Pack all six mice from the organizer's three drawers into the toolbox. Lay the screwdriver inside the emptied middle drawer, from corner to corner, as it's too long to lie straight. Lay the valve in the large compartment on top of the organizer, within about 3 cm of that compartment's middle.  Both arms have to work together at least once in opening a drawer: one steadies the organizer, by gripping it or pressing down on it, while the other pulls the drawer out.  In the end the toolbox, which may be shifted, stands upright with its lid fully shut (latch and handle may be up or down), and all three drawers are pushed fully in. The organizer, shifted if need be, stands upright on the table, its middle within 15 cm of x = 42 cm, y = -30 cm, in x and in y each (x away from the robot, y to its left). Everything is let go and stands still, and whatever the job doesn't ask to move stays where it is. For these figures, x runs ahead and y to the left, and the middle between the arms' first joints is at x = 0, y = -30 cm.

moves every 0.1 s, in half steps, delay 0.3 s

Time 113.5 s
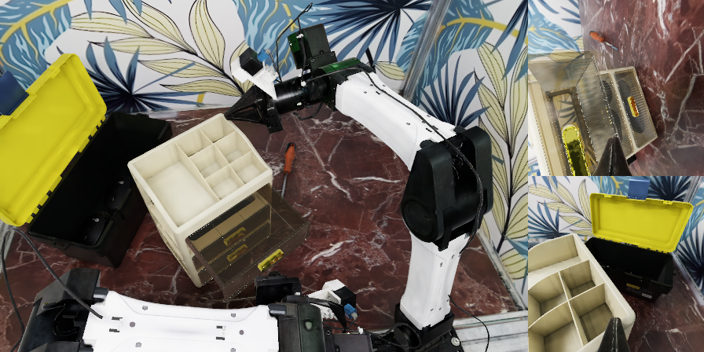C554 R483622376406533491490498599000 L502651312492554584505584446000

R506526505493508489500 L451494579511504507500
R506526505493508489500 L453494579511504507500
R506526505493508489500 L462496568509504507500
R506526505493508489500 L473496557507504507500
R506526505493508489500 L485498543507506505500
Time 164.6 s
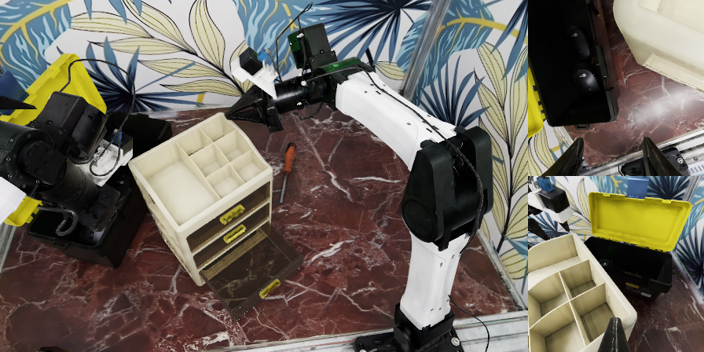C554 R483622376406533492490498599000 L432637328491594533584525452049

R504526502493506489500 L589526446531554508490
R504526502493506489500 L599534447533556508485
R506526503493506489500 L606540452536556506490
R506526503493506491500 L603538465536544504487
R504526502493506491500 L599536479534534502492
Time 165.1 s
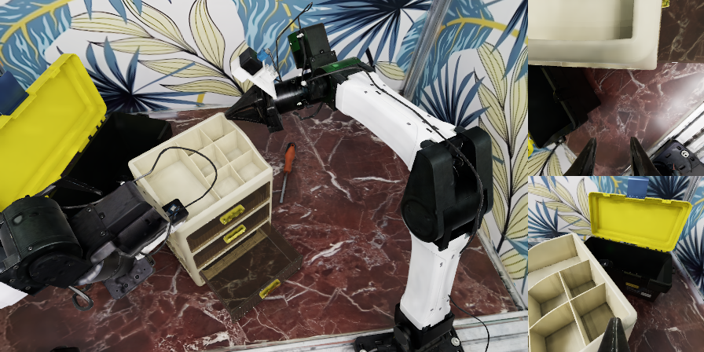C554 R483622376406533492490498599000 L448644312499590545557537427029

R504526502493506489500 L610538490534526502489
R504526502493506489500 L620544492536524502493
R504526502493506489500 L633554495540522505490
R504526502493506491500 L639560500542518505495
R506526503493506489500 L642564510548514505500
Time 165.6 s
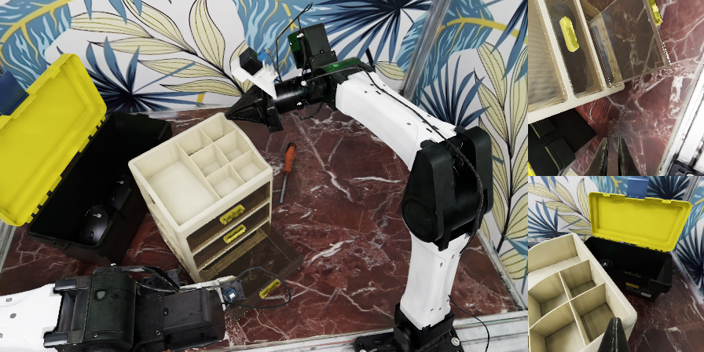C554 R483622376406533492490498599000 L470657302508581557522555419005

R506526503493506489500 L641564516552512506500
R504526502493506489500 L638560528560510505500
R504526502493506489500 L631560537566508506500
R504526502493506489500 L595550547570504504500
R504526502493506489500 L563540551568500504500
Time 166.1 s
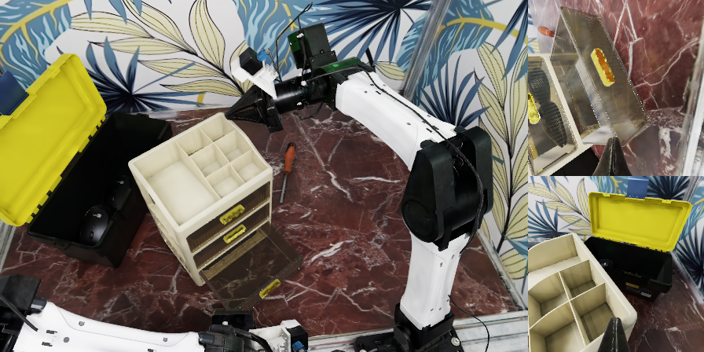C554 R483622376406533492490498599000 L490675301504569572503572431000

R504526502493506489500 L528508552553500498500
R504526502493506489500 L510486550537500492500
R506526503493506489500 L496472550525500491500
R504526502493506489500 L484474549517500492500
R504526502493506491500 L484468551513502491500
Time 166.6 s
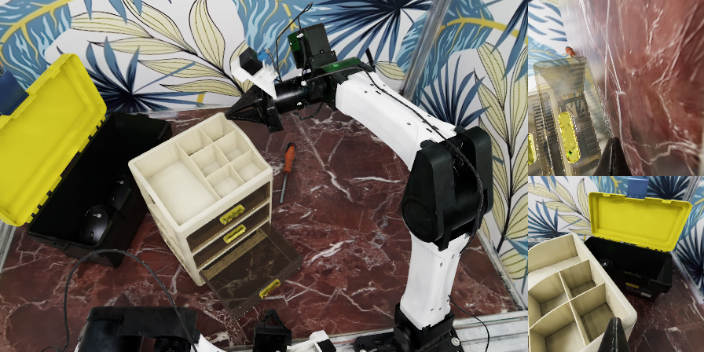C554 R483622376406533492490498599000 L502689308502543590493590457000

R504526502493506489500 L484466553511502489500
R504526502493506489500 L477468564511502491500
R504526502493506489500 L472470571509500491500
R506526503493506489500 L467472575509500493500
R504526502493506489500 L471472573507502491500
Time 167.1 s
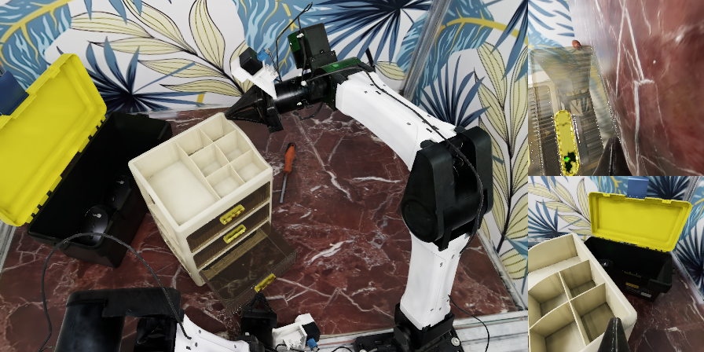C554 R483622376406533492490498599000 L495689317502538592493592462000

R504526502493506489500 L483474562507504491500
R504526502493506489500 L494474552505506489500
R504526502493506489500 L503474541505506489500
R506526503493506489500 L506472533505506489500
R504526502493506489500 L505472531505504489500
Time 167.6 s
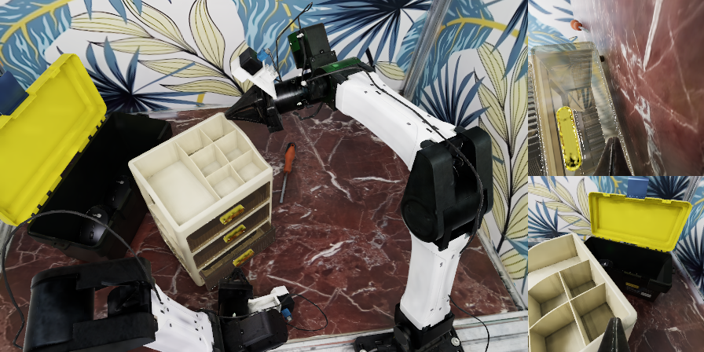C554 R483622376406533492490498599000 L484689330499537593492593464000

R504526502493506489500 L501474528505504489500
R504526502493506489500 L505476523505502489500
R504526502493506491500 L506476517505500489500
R506526503493506491500 L504476517505498491500
R504526502493506489500 L502478514507496491500
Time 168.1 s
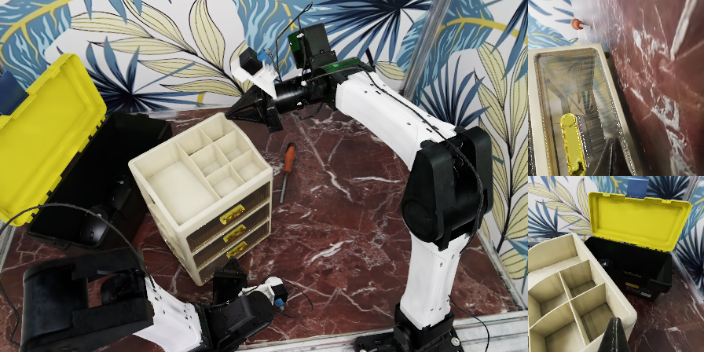C554 R483622376406533492490498600000 L482688335503537593491593463000

R504526502493506489500 L502478514507496491500
R504526502493506491500 L500478514507496491500
R504526502493506491500 L499480512505494493500
R506526503493506489500 L497484510505494494500
R504526502493506489500 L495486507504494496500
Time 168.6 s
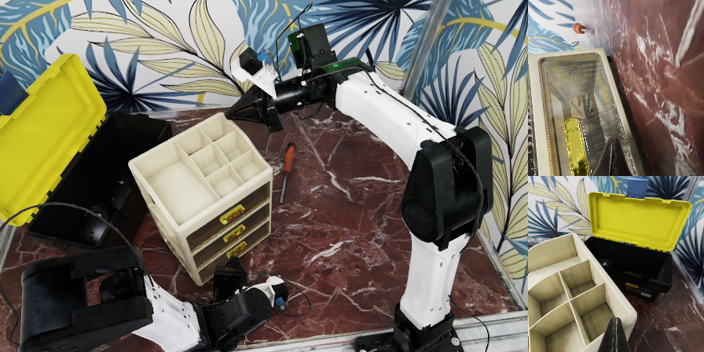C554 R483622376406533492490498600000 L483688335505537593492593464000

R504526502493506489500 L495490507504494496500
R504526502493506489500 L495490507504494498500
R504526502493506489500 L495490506504494498500
R506526503493506489500 L495492506504494498500
R504526502493506491500 L495492506504496498500
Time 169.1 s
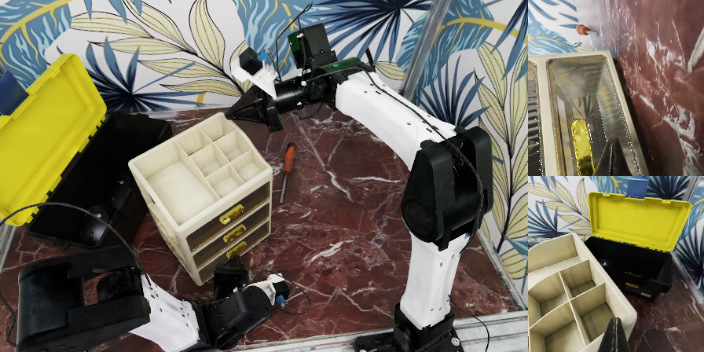C554 R483622376406533492490497599000 L484687336506536593494593464000

R504526502493506491500 L495492506504496498500
R504526502493506489500 L495492506504496498500
R506526501493506489500 L496494504
R506526501493504491500 L498496502
R506526499491504491500 L500496500
R506526501491504491500 L500496500
R504526498491504491500
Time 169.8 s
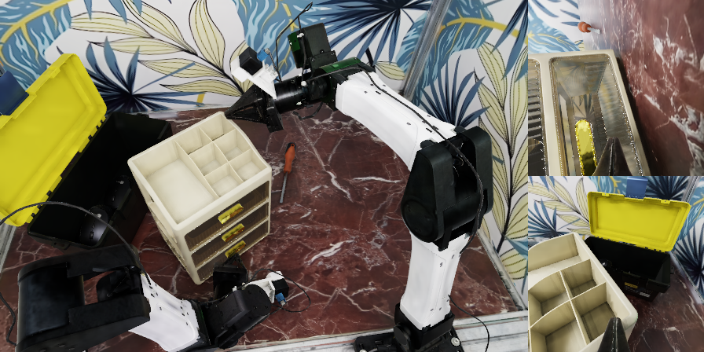C554 R483622377406534492491497600000 L483686337505535593495593465000

R504526498491504491500 L500496500
R506526501491504491500
R504526498491504491500
R504526498491504491500
R504526498491504491500
R504526498491504491500
R504526498491504491500 L504498500
R506526499491504491500 L504498500
R504526498491504491500 L504498500
R504526498491504491500 L514496480
R506526499491504491500 L525492461
R506526499491504491500 L537482442502508502500
R504526498491504491500 L550478429500520504500
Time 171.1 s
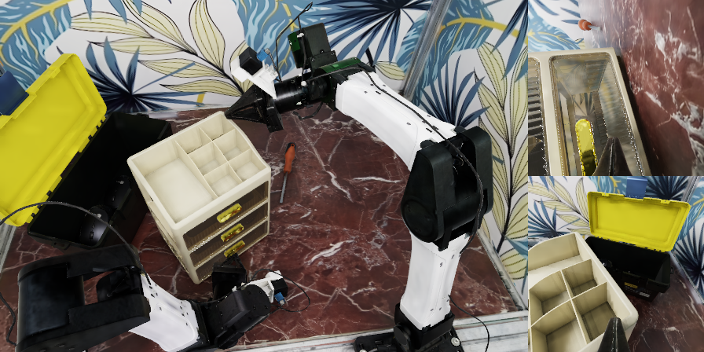C554 R483622377406534492491497600000 L482686337503535594495594466000

R504526498491504491500 L542462432499528508518
R504526498491504491500 L527460439496534516518
R504526498491504491500 L511450461498532518529
R504526498491504491500 L501448476498530520517
R504526498491504491500 L499472490496524518509
